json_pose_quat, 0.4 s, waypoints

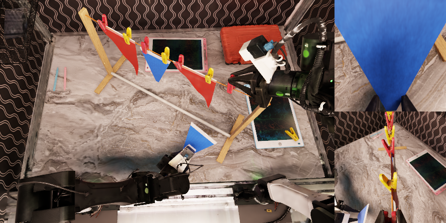R 261 -144 387, 44 72 -54, 83 -56 -7, 14. L 135 -28 71, 65 -51 -56, -67 -74 -10, 27. Camera -7 29 866, 37 -1 -93, -4 -100 -1
{"right": {"position": [0.261, -0.144, 0.387], "rotation": [0.251, -0.781, -0.398, -0.411], "gripper": 0.014}, "left": {"position": [0.135, -0.028, 0.071], "rotation": [0.124, 0.816, -0.341, 0.451], "gripper": 0.027}}

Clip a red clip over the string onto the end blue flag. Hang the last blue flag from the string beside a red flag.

{"right": {"position": [0.261, -0.140, 0.406], "rotation": [0.251, -0.750, -0.408, -0.457], "gripper": 0.000}, "left": {"position": [0.153, -0.089, 0.131], "rotation": [0.200, 0.750, -0.239, 0.583], "gripper": 0.008}}
